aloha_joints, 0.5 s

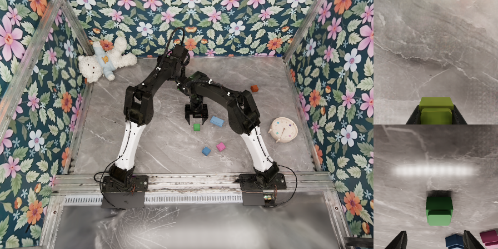R joints 42 133 115 -84 -10 40, 279 -17 54, -28 -1 -96, 1 -100 0, 60. L joints -25 141 131 -54 -11 -23, 537 81 82, 46 -1 -89, 0 -100 0, 31. Camera -197 32 959, 46 0 -89, -2 -100 0
[-0.444, 2.454, 2.285, -0.948, -0.198, -0.408, 0.33, 0.734, 2.314, 1.999, -1.466, -0.183, 0.701, 0.64]

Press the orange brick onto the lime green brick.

[-0.444, 2.454, 2.285, -0.948, -0.198, -0.408, 0.00, 0.679, 2.246, 2.048, -1.574, -0.143, 0.635, 0.65]
